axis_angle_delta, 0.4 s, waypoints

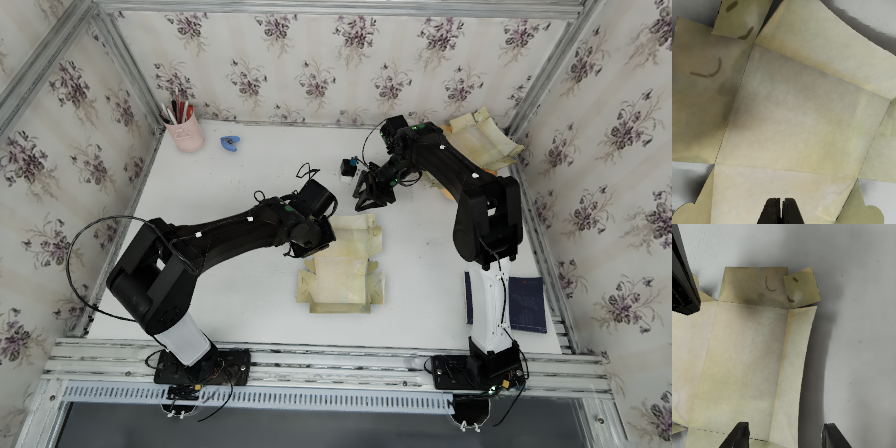R 384 -39 104, -15 62 -77, 99 11 -10, 36. L 283 47 65, 26 -30 -92, 29 -88 37, 0. Camera -118 15 832, 51 0 -86, 2 -100 1

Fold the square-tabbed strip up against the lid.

right position: 1.8 3.7 -4.0; rotation: -0.17 0.85 -0.50 13.2; gripper: 3.7
left position: 2.2 -2.3 -4.4; rotation: -0.33 -0.31 0.89 5.9
